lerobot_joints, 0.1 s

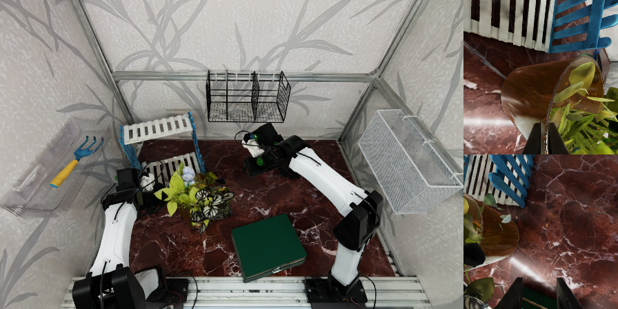R joints 36 108 108 -61 -9 11, 358 -10 232, 30 42 -85, 50 -84 -24, 35. L joints 16 66 51 -48 36 -26, 277 282 170, 51 -46 -73, 35 -66 66, 8. Camera -123 59 883, 65 0 -76, 0 -100 1
{"right_j1.pos": 36.3, "right_j2.pos": 107.6, "right_j3.pos": 108.3, "right_j4.pos": -61.0, "right_j5.pos": -9.5, "right_j6.pos": 11.2, "right_grip.pos": 38, "left_j1.pos": 16.0, "left_j2.pos": 65.8, "left_j3.pos": 50.8, "left_j4.pos": -48.0, "left_j5.pos": 36.0, "left_j6.pos": -26.3, "left_grip.pos": 9}

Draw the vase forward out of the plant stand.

{"right_j1.pos": 36.5, "right_j2.pos": 107.7, "right_j3.pos": 108.5, "right_j4.pos": -60.9, "right_j5.pos": -9.3, "right_j6.pos": 11.2, "right_grip.pos": 36, "left_j1.pos": 13.6, "left_j2.pos": 70.1, "left_j3.pos": 57.6, "left_j4.pos": -50.4, "left_j5.pos": 42.2, "left_j6.pos": -14.9, "left_grip.pos": 0}
